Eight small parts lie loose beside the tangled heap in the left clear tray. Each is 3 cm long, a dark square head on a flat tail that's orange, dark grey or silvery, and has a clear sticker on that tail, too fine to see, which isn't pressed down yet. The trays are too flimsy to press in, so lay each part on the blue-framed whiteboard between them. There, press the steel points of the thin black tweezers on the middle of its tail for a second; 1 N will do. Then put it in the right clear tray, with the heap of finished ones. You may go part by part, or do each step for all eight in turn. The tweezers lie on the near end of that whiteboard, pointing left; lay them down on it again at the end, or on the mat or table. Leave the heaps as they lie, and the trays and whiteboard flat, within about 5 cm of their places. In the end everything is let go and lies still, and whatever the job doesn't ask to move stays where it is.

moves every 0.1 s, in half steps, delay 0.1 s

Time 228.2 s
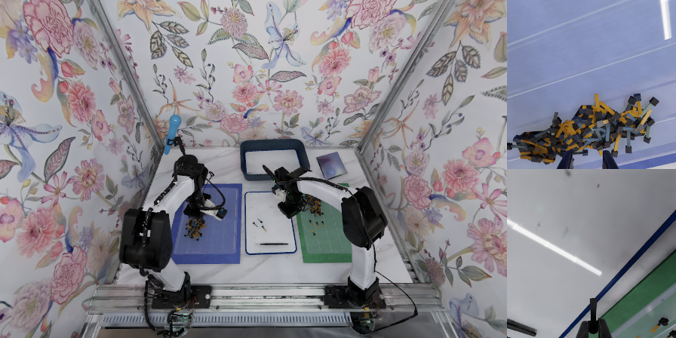C551 R546708356504600495583499555006 L451701352500600500466500406021

R564488498507510505500
R582490491506512502500
R564488498506510502500
R564488496507510503500
R568492494507508503500
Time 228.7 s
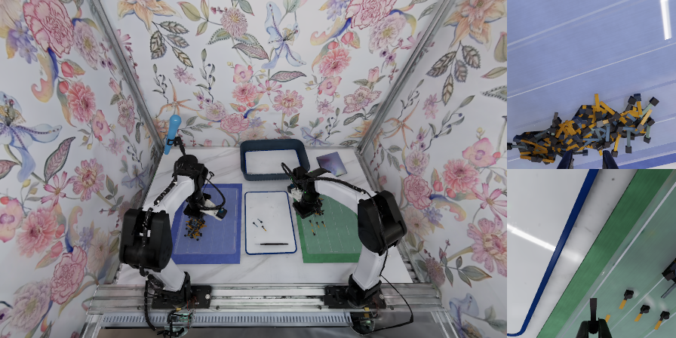C551 R559707355503600496587499549006 L451701352500600500466500406021

R583494489506510502500
R564490496506508502500
R562492498506508502500
R568496494506508500500
R577500487504510500500
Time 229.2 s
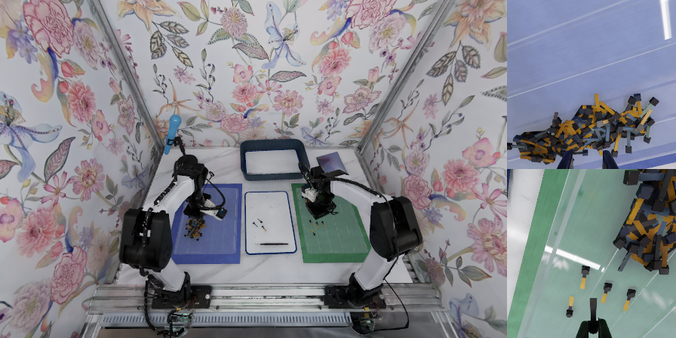C551 R572707353502600496591500542006 L451701352500600500466500406021

R583506489504516500500
R570510494506514500500
R550512495506510500500
R538516498506512500500
R528518501507514499500
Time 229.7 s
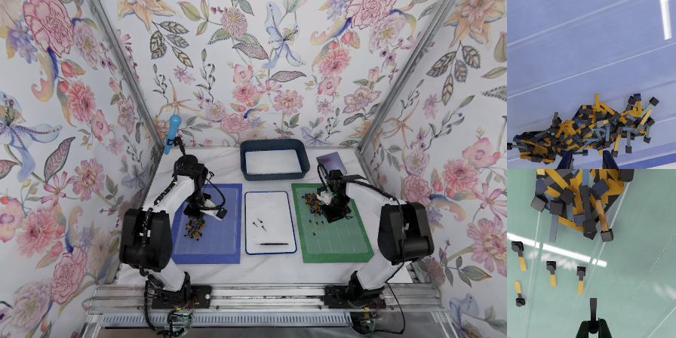C551 R585710351501600495595500532006 L451701352500600500466500406021

R519514501507512499500
R513516501506508500500
R507518503506506500500
R506520500504506500500
R506518500504504500500
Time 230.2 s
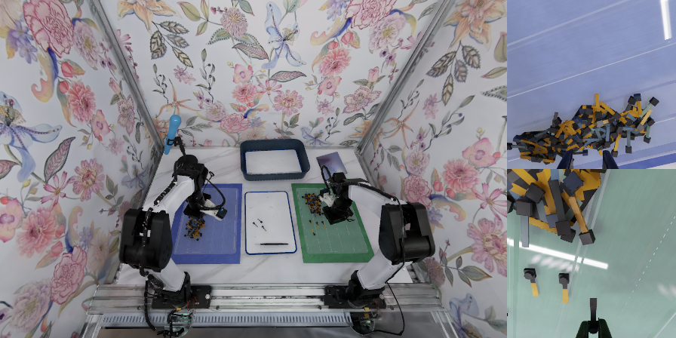C551 R587713351501600497596500529006 L451701352500600500466500406021

R504520500
R504522500
R505524498
R505520498
R505516498
